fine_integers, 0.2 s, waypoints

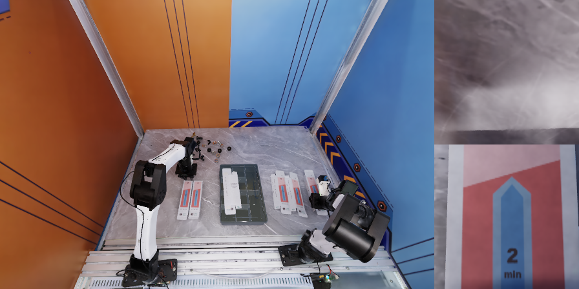R 215 -457 11, 53 -9 -85, -19 -98 -2, 50. L 393 159 34, -2 1 -100, -14 -99 0, 27. Camera -123 35 847, 67 -4 -74, -10 -99 -3
21491,-45655,1097,29706,-2893,8613,4986,39310,15936,3431,-31293,2205,377,2712

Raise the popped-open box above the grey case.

22433,-46131,1274,29430,-2692,9088,4930,39327,15952,3429,-31300,2187,350,2642
